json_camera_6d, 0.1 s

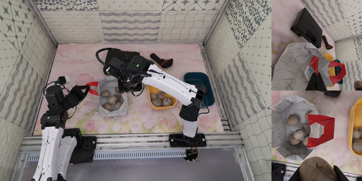R -37 -13 777, -13 20 97, 98 -10 15, 49. L -247 -14 815, 45 -52 72, 58 -45 -68, 4. Camera 925, 1 -49 -87
{"right": {"position": [-0.037, -0.013, 0.777], "rotation": [-0.123, -0.976, 0.180, 0.983, -0.095, 0.154], "gripper": 0.049}, "left": {"position": [-0.247, -0.014, 0.815], "rotation": [-0.678, -0.728, -0.101, 0.580, -0.445, -0.682], "gripper": 0.004}}

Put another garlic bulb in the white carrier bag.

{"right": {"position": [-0.104, 0.000, 0.783], "rotation": [0.003, -0.996, 0.092, 0.993, 0.013, 0.116], "gripper": 0.045}, "left": {"position": [-0.247, -0.014, 0.815], "rotation": [-0.678, -0.728, -0.101, 0.580, -0.445, -0.683], "gripper": 0.000}}
